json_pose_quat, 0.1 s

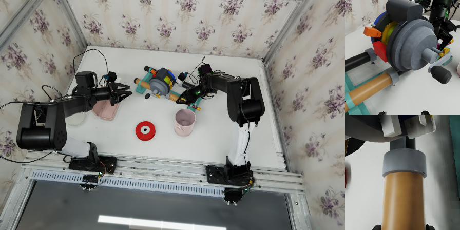R 351 -54 55, -8 76 -64, 80 -33 -49, 36. L 314 186 152, 44 -86 -25, -89 -46 1, 29. Camera -188 -47 839, 50 3 -87, 9 -100 2
{"right": {"position": [0.351, -0.054, 0.055], "rotation": [0.391, -0.801, -0.425, -0.157], "gripper": 0.036}, "left": {"position": [0.314, 0.186, 0.152], "rotation": [0.322, 0.676, -0.407, 0.523], "gripper": 0.029}}

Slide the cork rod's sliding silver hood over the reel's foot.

{"right": {"position": [0.352, -0.051, 0.061], "rotation": [0.301, -0.796, -0.471, -0.231], "gripper": 0.030}, "left": {"rotation": [0.323, 0.675, -0.408, 0.523], "gripper": 0.028}}
